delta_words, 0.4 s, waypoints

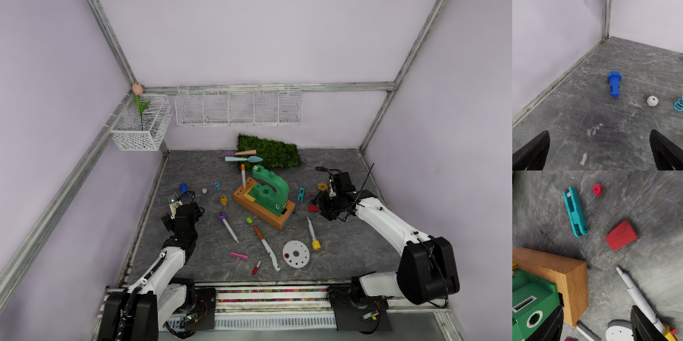R 249 774 429, -32 87 37, 70 48 -53, 60. L -312 759 413, -46 42 78, 86 -1 51, 91. Camera 888, 0 78 63, 100 0 0

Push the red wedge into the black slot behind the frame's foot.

R right 21 down 27 away 20 tipnear 20 cw 21 tipleft 7 open 1 L right 0
